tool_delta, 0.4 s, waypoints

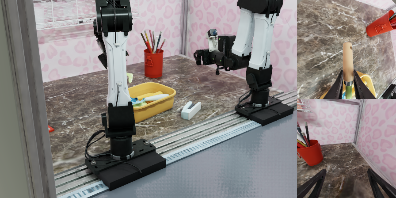R 260 433 1513, -32 13 94, 94 -4 33, 97. L -118 436 1304, 15 80 58, 83 -42 37, 21. Camera 562, 0 40 92, 100 -1 0

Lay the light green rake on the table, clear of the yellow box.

R500500500 L534473536509516470479
